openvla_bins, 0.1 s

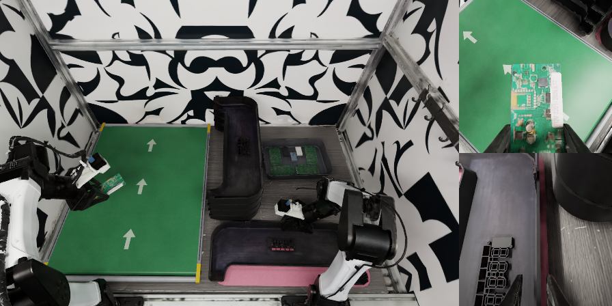R 190 248 906, -68 49 54, 1 -73 69, 24. L -374 111 759, 43 21 88, 64 62 -46, 47. Camera 911, 1 -61 -79

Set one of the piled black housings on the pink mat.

128 128 127 128 128 128 67 128 128 128 128 128 128 109
